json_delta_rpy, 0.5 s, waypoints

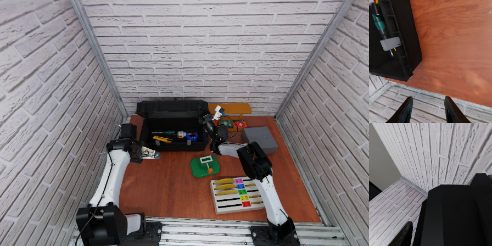R 547 29 283, 68 51 53, 60 3 -80, 50. L 308 329 192, 41 2 -91, -90 14 -41, 41. Camera -91 82 894, 65 3 -76, 3 -100 -2

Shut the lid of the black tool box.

{"right": {"position": {"x": -0.9, "y": -1.4, "z": 5.7}, "rotation": {"roll": 0.3, "pitch": 0.5, "yaw": -0.4}, "grip": 0.57}, "left": {"position": {"x": 0.1, "y": 0.0, "z": -0.2}}}
